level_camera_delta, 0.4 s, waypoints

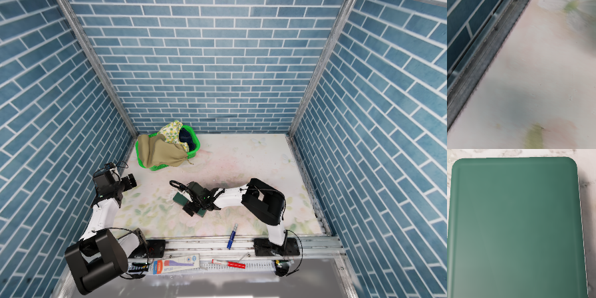R -164 844 353, -55 78 29, 47 0 88, 94. L -505 748 417, -34 63 70, 90 0 43, 94. Camera 879, 1 76 65, 100 -1 0

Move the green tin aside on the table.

R502512498500500500500 L500500500500500500500
